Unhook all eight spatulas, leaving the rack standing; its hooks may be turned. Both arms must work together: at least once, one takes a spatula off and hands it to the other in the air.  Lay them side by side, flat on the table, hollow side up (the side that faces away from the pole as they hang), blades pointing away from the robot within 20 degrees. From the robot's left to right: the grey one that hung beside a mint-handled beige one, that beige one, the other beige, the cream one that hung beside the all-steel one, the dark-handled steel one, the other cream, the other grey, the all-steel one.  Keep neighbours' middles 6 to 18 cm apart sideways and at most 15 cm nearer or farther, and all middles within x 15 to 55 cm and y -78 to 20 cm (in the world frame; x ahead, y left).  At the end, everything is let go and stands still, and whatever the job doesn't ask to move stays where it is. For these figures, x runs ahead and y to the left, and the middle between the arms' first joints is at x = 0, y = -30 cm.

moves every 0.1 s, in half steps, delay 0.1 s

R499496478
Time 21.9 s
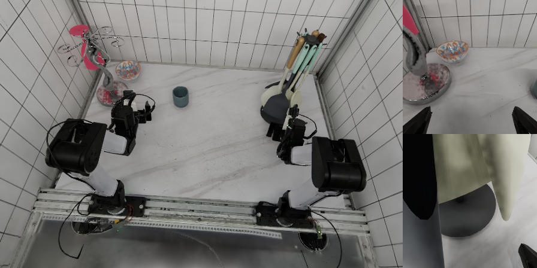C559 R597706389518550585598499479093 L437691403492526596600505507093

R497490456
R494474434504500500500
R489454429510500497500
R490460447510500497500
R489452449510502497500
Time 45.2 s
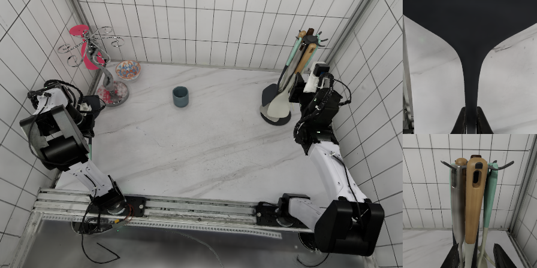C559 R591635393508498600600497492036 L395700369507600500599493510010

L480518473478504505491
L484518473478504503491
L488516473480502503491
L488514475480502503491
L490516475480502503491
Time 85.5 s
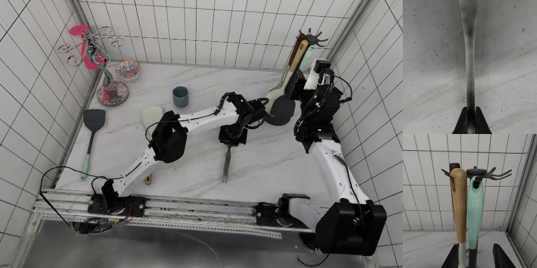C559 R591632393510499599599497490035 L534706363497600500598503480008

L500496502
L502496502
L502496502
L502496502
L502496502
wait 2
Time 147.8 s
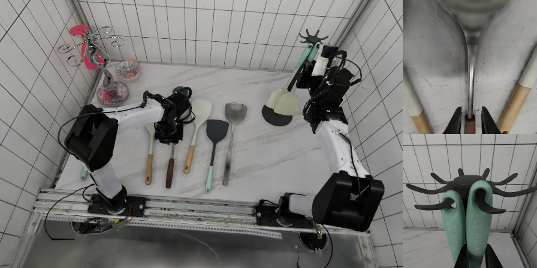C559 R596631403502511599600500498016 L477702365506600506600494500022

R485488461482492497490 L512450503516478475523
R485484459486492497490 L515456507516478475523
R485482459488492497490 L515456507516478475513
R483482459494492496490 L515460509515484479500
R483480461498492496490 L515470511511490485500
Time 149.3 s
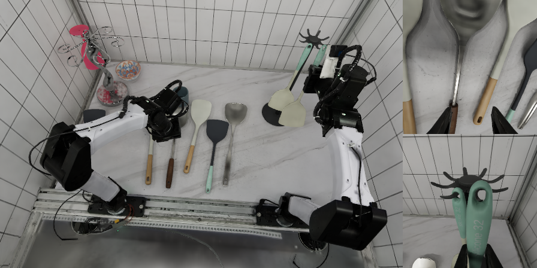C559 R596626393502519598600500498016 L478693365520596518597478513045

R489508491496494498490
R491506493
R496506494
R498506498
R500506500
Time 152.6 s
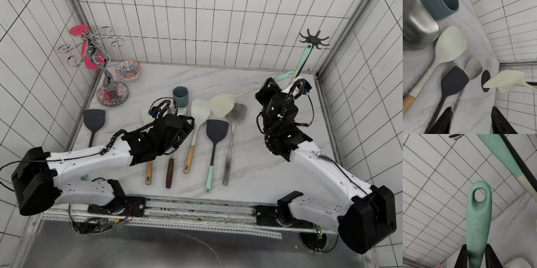C559 R562642389516503599563577487016 L494672368543546577547415524045

R451532509518514563490 L519460537533460456500
R451534509518512561490 L518456535533462456500
R448534505518510561490 L516452535533462454500
R446538506518508559490 L514452533533462454500
R468522502515508545490 L506462524526470464500
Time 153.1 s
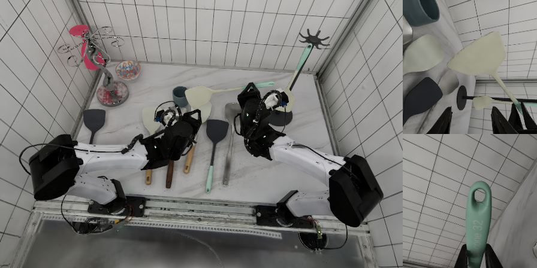C559 R548653391517503598536593491016 L501668374534523591524404515045

R472520502513506541490 L503464520524472466500
R476516502513506539490 L501460518524476466500
R470522502511504537490 L507464516522476468500
R476520502508502528490 L505470512516484477500
R482514499508504524490 L500468506513488483500
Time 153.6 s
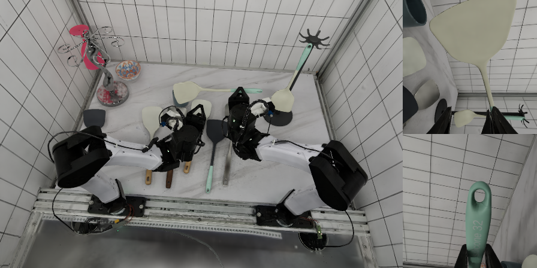C559 R540659392517502599518598495016 L503666377524508597508401507045

R486508499508504524490 L494472502509492487500
R484512499505504522490 L496484500506496494500
R484514501505502518490 L500492500
R486510501505502516490 L500496498
R486510501505502516490
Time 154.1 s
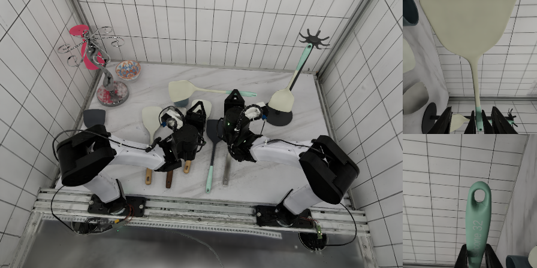C559 R537662392517501599509600498016 L502662377522504598502400503045

R486508501505502516490
R488508501503502516490
R492506503503502512490 L502506500
R496500502503504510490 L500506500
R498498502503504508490 L500504500
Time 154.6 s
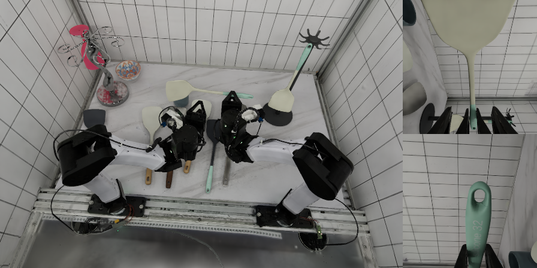C559 R535664392516501599504600499016 L502662377521503598502400503045

R498498502502504506490
R498498502502502506490
R496498502
R496496500
R498494500
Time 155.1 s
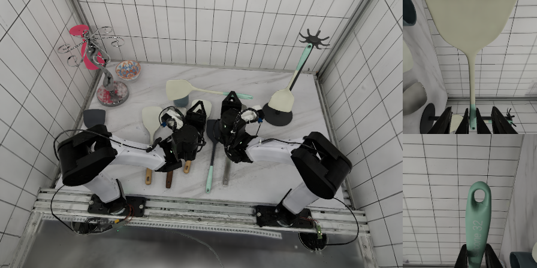C559 R535664392517500599503600499016 L502662377521503598502400503045

R498494502
R500496502
hold
hold
hold
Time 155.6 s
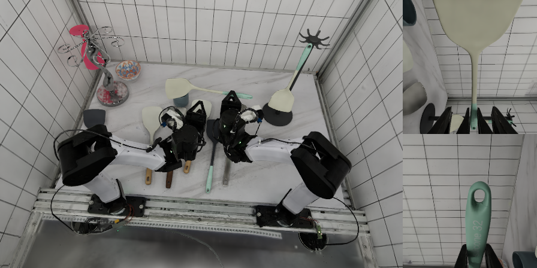C559 R535663392517500598501600500016 L502662377521503598502400503045

hold
L511498517
L522494535
L534490554
L536486564
L531486568
L529490568
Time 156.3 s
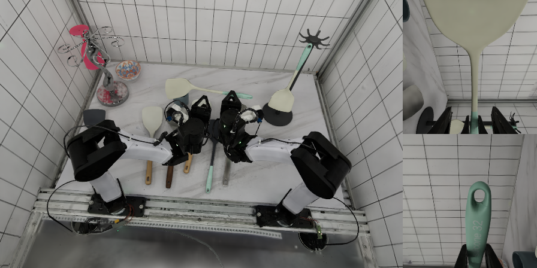C559 R535663392517500598501600500016 L507661385520504598503400503045

L526494564
L522496561
L517498543
L514496531
L511494517
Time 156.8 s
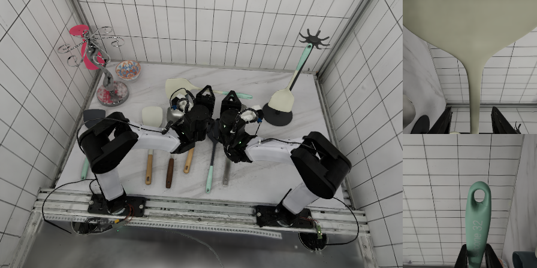C559 R535663392517500598501600500016 L510662395521504598503400504045

L509494513
L505494512
L503494512
L503494512502500498460
L503494510502500498460
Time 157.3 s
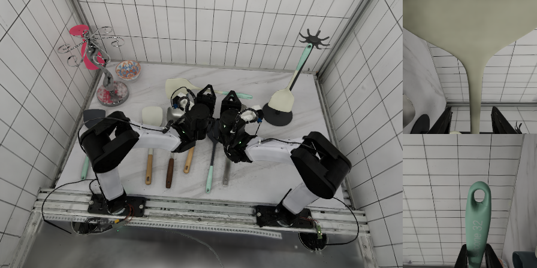C559 R535663392517500598501600500016 L511662396522504598503400504024

L503494508502500498477
L500500506502500500492
L500500504500498500492
L498500504500498500492
R496498498500498498534 L498500502
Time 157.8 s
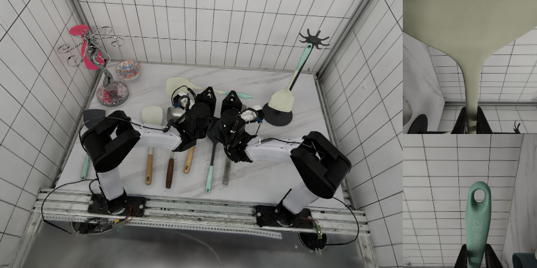C559 R535664392519500598501600500016 L512661396523504597502400503010

R496498498500498498534
R496498498500500498527
L500492498
L500486496
L500488496
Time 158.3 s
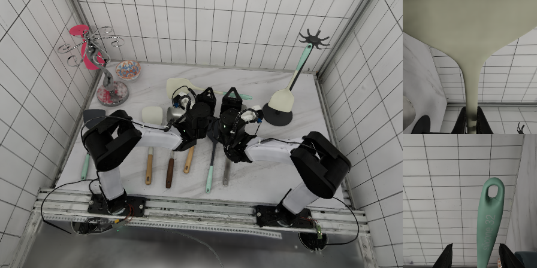C559 R535663392518499598500600501049 L511662397522505597504400504010

R500500476498500494500 L500488496
R501498450495502490500 L500488496
R520488433492504476500 L487492513500504500492
R545482425488510465500 L474496530498506504492
R570478443485514451500 L451506539491512513492
R577482459482516443500 L434512538485520519492
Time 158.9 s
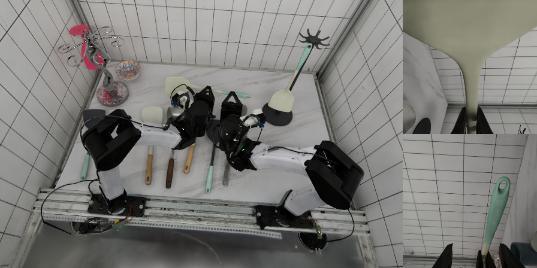C559 R536656381516498599509600500049 L508663402521507598506400506010

R578490475478514435500 L427518523480528527492
R575498483473514432500 L430534507474536534492
R580498493473514430500 L437552492468540538492
R576496497473512430500 L441564484465544540492
R574490501473510432500 L442570476463544543492
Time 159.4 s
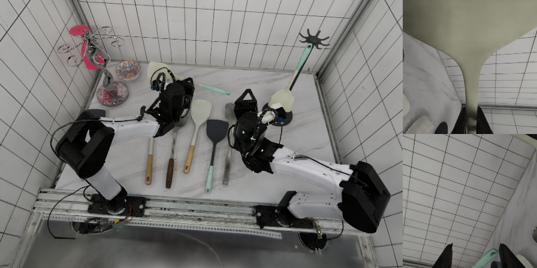C559 R551648378525500597540591489049 L490663408530522593522404516010

R568482503476508433500 L444570470463544543492
R565476508476506435486 L445568464463544543492
R563472510478504437486 L445562462463546541492
R561474514478504437492 L445550464464544538492
R559476516478504437500 L445536464468544536492
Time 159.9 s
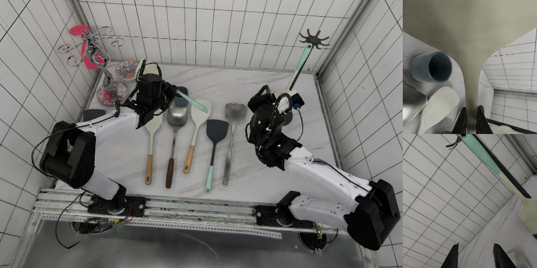C559 R565641379531501595569569476036 L475673407538551577549418530010

R557476520478504439500 L447532461470544536492
R555474520478502441500 L445536460470544536492
R556474524480502441500 L443540460468544536492
R554474526482502441500 L443550462466544536492
R550478533482502441500 L443562462462542537492
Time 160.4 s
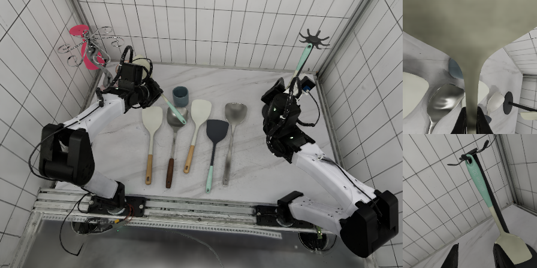C559 R577636384537501593586537465036 L461675405538571560572437529010

R547480539482500443500 L443570458460542537492
R543482547484500443500 L443570458460540537492
R544480551486500445500 L443566460462540535492
R527480538493498460500 L443564462462540535492
R509478521499498478500 L441564462462538537492
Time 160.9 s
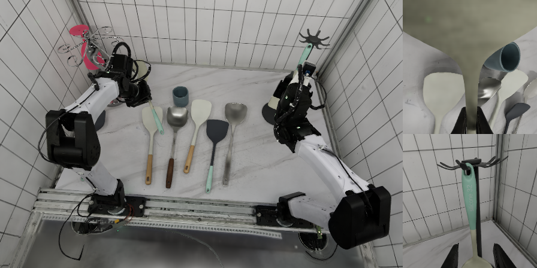C559 R587635393541501591591501459036 L450684403530588536589461522010

R498476506505496490500 L439566462462536537492
R500478502508498497500 L437568462462536539492
R500482502506498500500 L439568464462532537492
R502486500506500502500 L448562465466528532492
R502488500 L456554469470524528492
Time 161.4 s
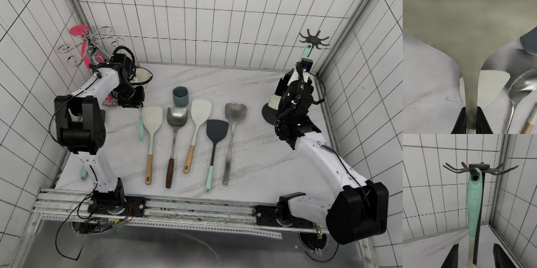C559 R586633394539499592592496461036 L440695401514598515599484507010

R504492500 L468536470477516520492
R504494500 L472530476479512515492
R502498500 L476530478481508513492
L479532479481508511492
L478534477481506511492
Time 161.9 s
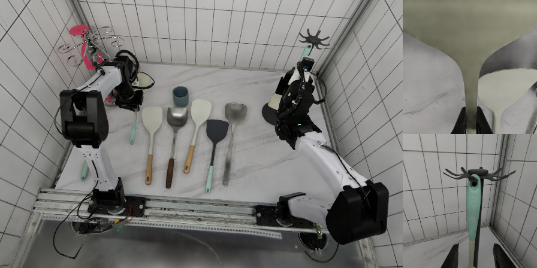C559 R587632393539497592592498461036 L436699401505600508600495498010

L480532475481506511492
L480528477481506509492
L481528479481504509492
L485526479482502507492
L488522477484500505492
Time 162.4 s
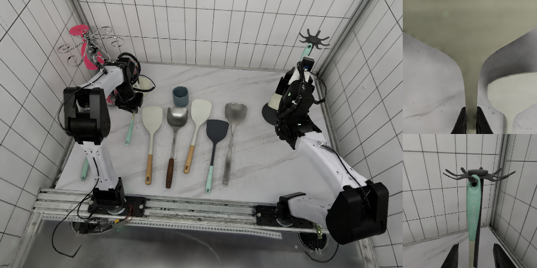C559 R587632393539497592592498461036 L434702401500600504600501493010

L490516475486500503492
L492514474486498503492
L494514474486498501492
L495514478488498501492
L497512484490498501492
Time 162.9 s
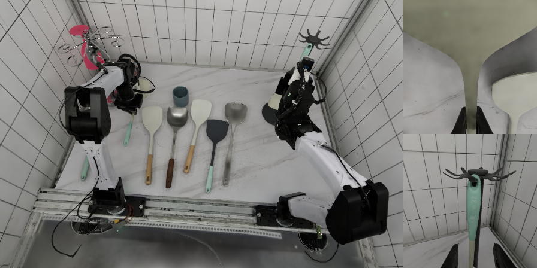C559 R587632394539497592592498461036 L433703399498600500600502492010

L499508490494498500492
L500504494
hold
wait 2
R505500514 L502518498
R510498527498498500500 L502536500
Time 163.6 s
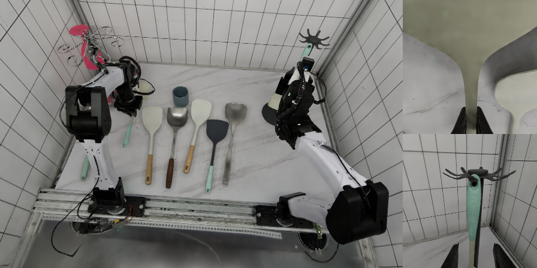C559 R587632394539498592592498461036 L433704398498600498600502492010

R515496541 L500550500
R517492545500496502500 L500554502
R515494545 L500546506
R515494545 L501536510
R510492535 L501522512
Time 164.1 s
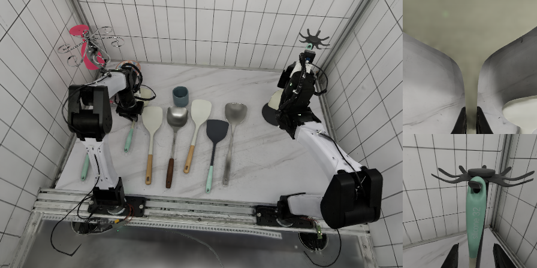C559 R590633403539500592592497461036 L433712396498600496600502492010

R508490526 L501514510
R503488514 L500508506504498500515
R502488506 L500508504502498500515
R502488502 L500508502500498500513
R504490502 L500508500
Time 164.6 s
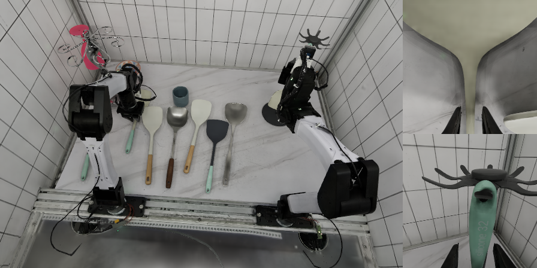C559 R591633406537500593593498463036 L433713398498600498600502492023

R504490502 L500508498
R504490502 L500506498
R504492500502500500464 L500504498
R502496500502500500464
R500498500500500500484
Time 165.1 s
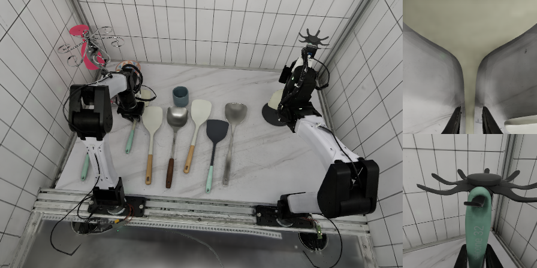C559 R591632406538499593593498462017 L433714398498600497600502493024

R498500500500500500484
R498498500500500500484
L500494500
L500490500
R498496498 L500482500
R496494496 L500474500
R493490488 L500462500
R491486483 L500452504
R484482475 L504436504509494491500
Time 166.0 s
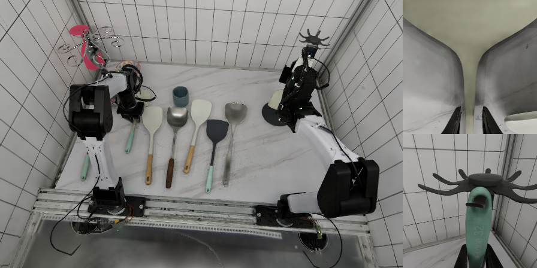C559 R591632406538500593593498462017 L433713397498600495600502493024

R480478469 L506424502515488485500
R475474460 L514414497523482478500
R477474457 L522410493526482474500
R483478457 L529422488522482474500
R494486466 L526446494517488479500
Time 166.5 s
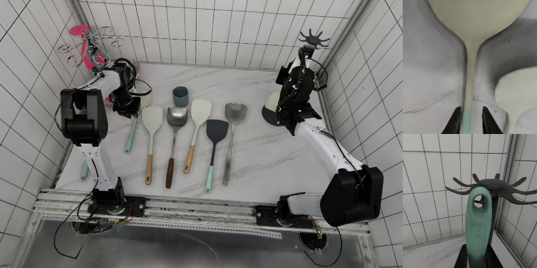C559 R586629402536500593593499464017 L433702395506600504600493503024

R502492476 L524458498515490481521
R509498481 L522464497515490483521
R507502485 L522460497517490483511
R507502485 L522454501519492485500
R507502485 L520454505519492485500
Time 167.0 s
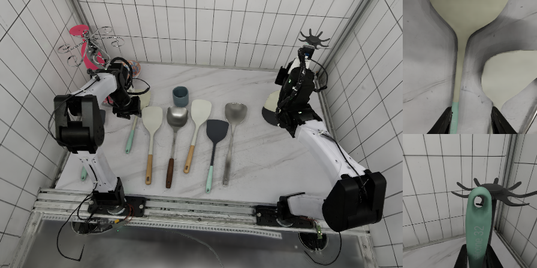C559 R585627400536499593593499464017 L436699393514599509599485509044

R505502488 L520458503517494487500
R503506492 L520460501517494487500
R500512498 L516464503515494489500
R498512500 L514466505513496491500
R498508502 L511470507512500493500
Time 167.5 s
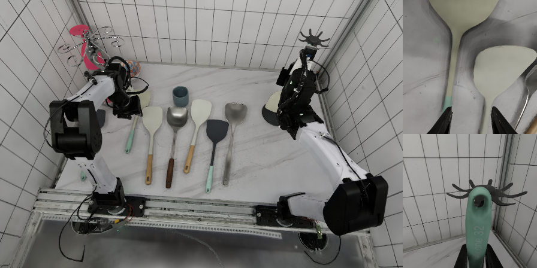C559 R586627398538499593593499462017 L438697392518598513597481513044

L511474507512500493500
L510474505512502493500
L508474505510502495500
L506474506510502495500
L504482506506502498500
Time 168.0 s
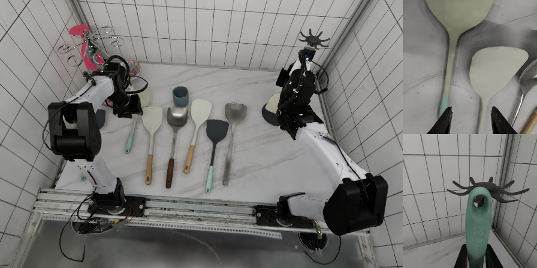C559 R586628398538499593593498462017 L438694392520597516597478512044

L502492506
L500496504
L500498504
L500498504
L500498504
L500498504
L500498504
hold
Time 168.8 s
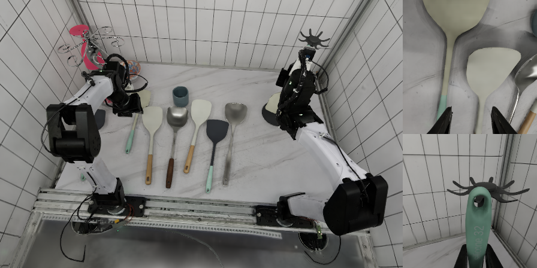C559 R586628398538499593593498462017 L439693393521596517597477512044

hold
hold
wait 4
R488498475502498506490 L515488487507492489500
R479498451505498512490 L532472476515482479500
R467498428505498518490 L547460461522474470500
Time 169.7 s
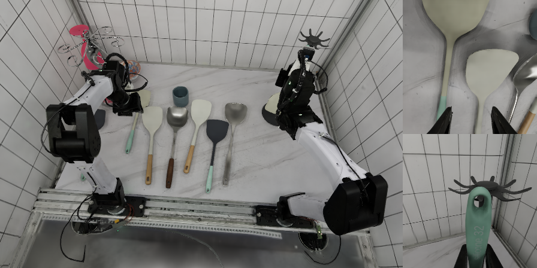C559 R584629397536500593593499464017 L440692392522595520596475513044

R468496416508500526490 L557450458526470464500
R469500420510502535490 L568450461529468460500
R469514428509504542490 L570458465527468458500
R469524450507504548490 L572464467525466458500
R472526466509502549490 L570462471525466456500
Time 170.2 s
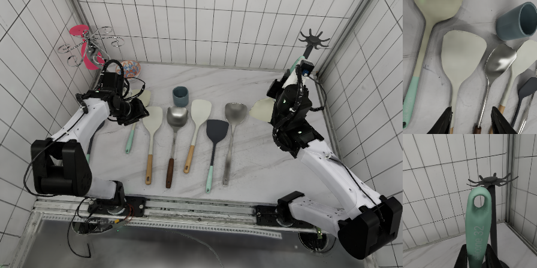C559 R573627383531498595593519470017 L450684381535585540586454522044

R479526487512504553490 L571460479527464456500
R480524501512502555490 L567458483527462456500
R479522513514502555490 L566458494527460456500
R474522524516498557490 L562458500529458458500
R468518524520498559490 L559460506529456458500
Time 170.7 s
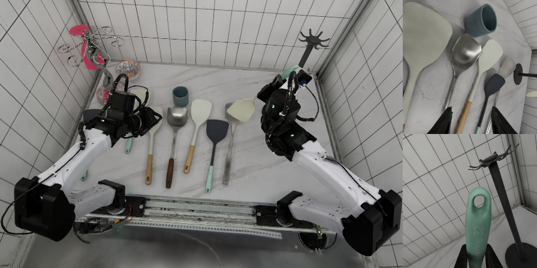C559 R567633384530502595584546473017 L465678373546567558569432525044

R463516522522496561490 L557458510529454456500
R457522519522496561490 L553454518531452454500
R457528517520496561490 L552450523533450454500
R457536513518496561490 L552446527533450452500
R455540511518498563490 L550446531533450452500
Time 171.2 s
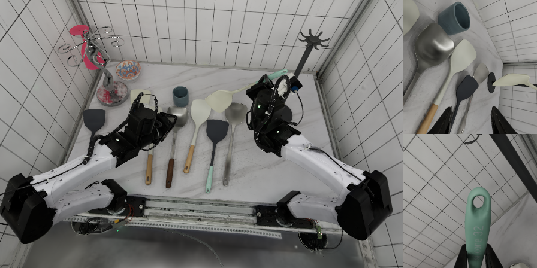C559 R558639389525502597566573482017 L481673370546547575549416523044

R455542509518498563490 L548448533533450452500
R453544509518498563490 L548448531533450450500
R452546507518498563490 L548446531535452448500
R452548505518498563490 L548442531534452446500
R454544503518498561490 L544434531534454446500
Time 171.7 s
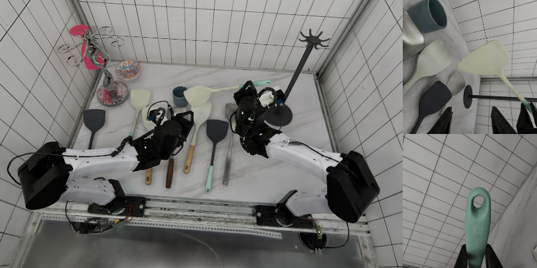C559 R546651391520502598540591490017 L495672373536527589529406516044

R460538501516500555490 L540426529535460448500
R470528500513500549490 L530424524531466450500
R486514499511502537490 L509440515523474460500
R490514499510502531490 L497456508514482473500
R492516499508502526490 L490468503509488481500
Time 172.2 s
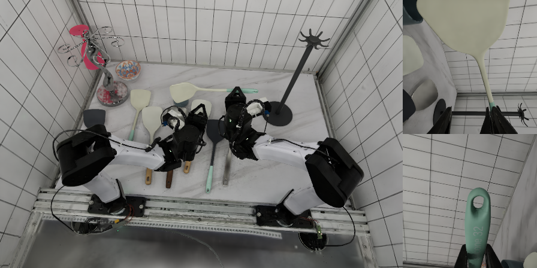C559 R539658392518501598517598496017 L503665377524507597507400505044

R488522499505502522490 L492480501505492490500
R488522497503502520490 L496488498503496492500
R490518497503502518490 L496492498504498494500
R492516499503502518490 L498496498
R494516498503502516490
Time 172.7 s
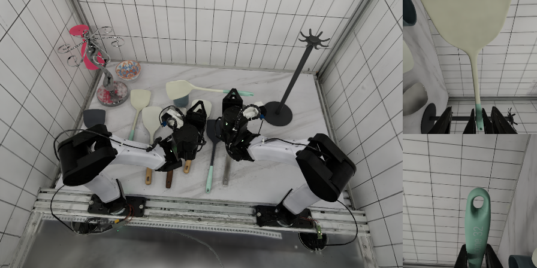C559 R536661392517500599508600499017 L503662378522503598502400502044

R494518498503502514490 L500506498
R496514498501502512490 L500510498
R500510498501502508490 L500510498
R504508498500502506490 L500510498
R504506498 L498508498
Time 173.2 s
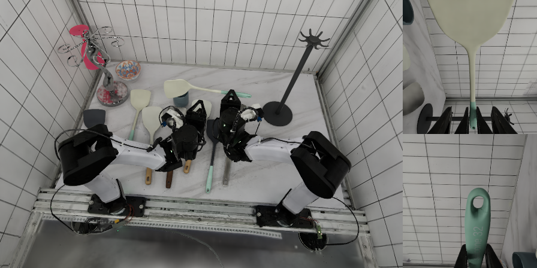C559 R534662392517499599503600501017 L503661377522502598501400502044

R504508498 L498508500
R504510498 L498506500
R504510498
R502508498
R500506498
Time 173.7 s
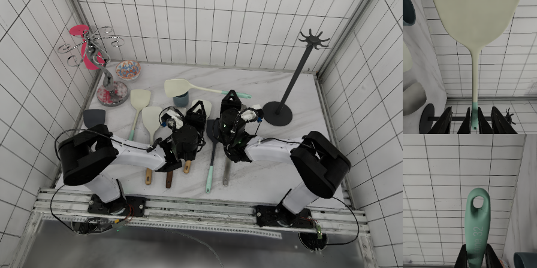C559 R535663392518499598501600501017 L502662377522502598502400502044

R500502500
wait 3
L511498517
L522494537
L536488552
L538478564
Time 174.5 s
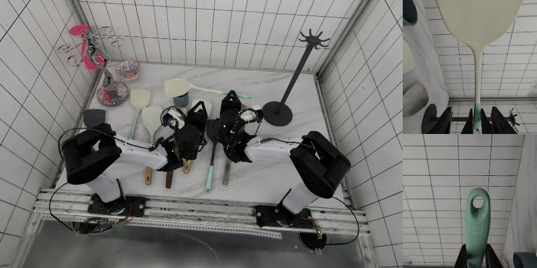C559 R535663392518499598501600501017 L505664381521504598504400503044

L536474566
L533480568
L528486564
L524488559
L521488543
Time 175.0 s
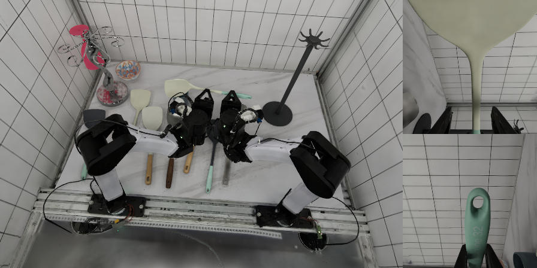C559 R535663392518499598501600501017 L509662393520504598503400503044

L518486531
L513486519
L511484513
L507484510
L507484510
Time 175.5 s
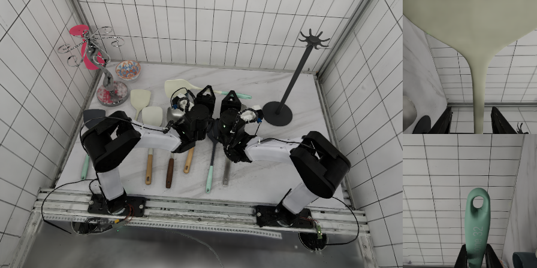C559 R535663392518500598501600500017 L510663396521504598504400504044

L507484510502500496460
L507484510502500496460
L505486508502500496478
L500498506500500500491
L500498504500500500492
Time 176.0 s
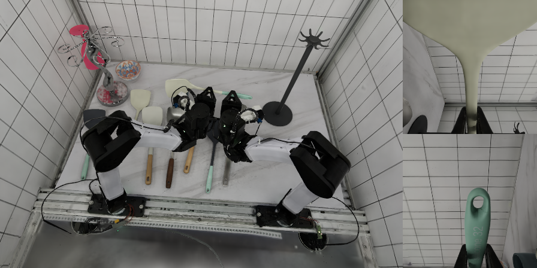C559 R535664392519500598500600500017 L511661396522503597502400503010

L498498504500500500492
R496498498500498498534 L498498504
R496498498500498498534 L498498502
R496498498500498498527
L502494496
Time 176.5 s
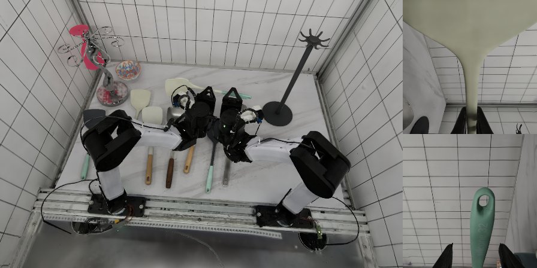C559 R535664392518500598501600500049 L511662398521505598504400504010

L504490494
L502490496
L502490496
R504498476 L502490496
R507498449 L502490496
